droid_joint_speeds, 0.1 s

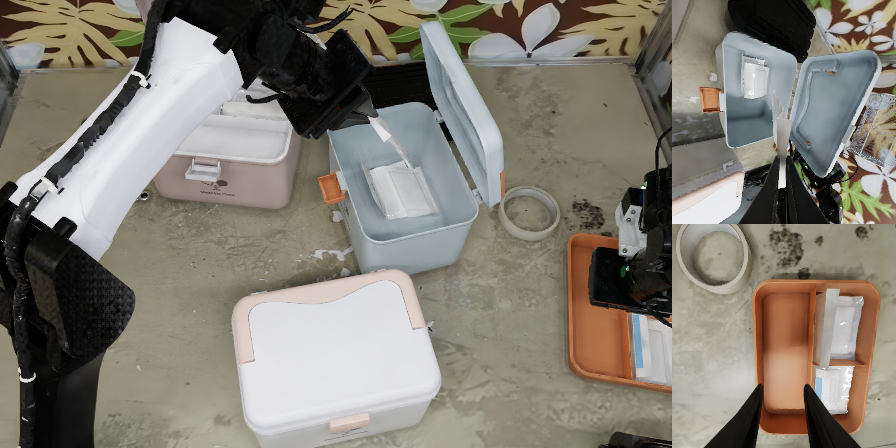R joints -12 71 41 -42 0 1, 244 -350 75, 28 -7 -96, -21 -98 0, 43. L joints -35 118 128 -65 21 -67, 382 -34 271, 23 -58 -78, 34 -70 62, 9. Camera -98 16 789, 54 -2 -84, -3 -100 0

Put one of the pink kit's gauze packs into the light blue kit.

[0.00, 0.00, 0.00, 0.00, 0.00, 0.00, 0.55, -0.20, 0.27, 0.10, 0.04, -0.04, 0.13, 1.00]
